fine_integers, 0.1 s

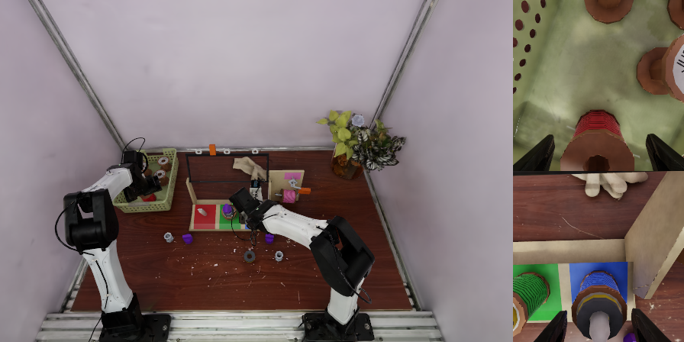R 352 -59 100, 60 0 -80, -2 -100 -1, 59. L 475 393 51, 32 15 -94, 44 -90 0, 85. Camera -112 -68 900, 63 0 -77, -1 -100 -1
35193,-5867,9999,-29732,442,-9942,5942,47488,39275,5062,-29367,-6857,-5371,8473

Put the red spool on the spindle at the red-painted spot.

34054,-5700,11919,-29702,376,-9909,5990,47171,39184,4816,-29435,-6941,-5060,8194
